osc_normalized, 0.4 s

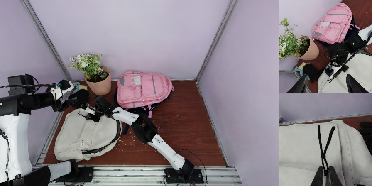R 330 302 77, -5 88 -47, 100 1 -9, 8. L 275 267 388, 66 -49 -57, -74 -54 -41, 62. Camera -120 -71 876, 64 2 -77, 1 -100 -1

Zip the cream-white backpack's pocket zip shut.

[0.068, 0.019, -0.036, 0.003, 0.003, 0.012, 1.00, 0.004, 0.001, -0.001, 0.000, 0.000, 0.000, -0.43]
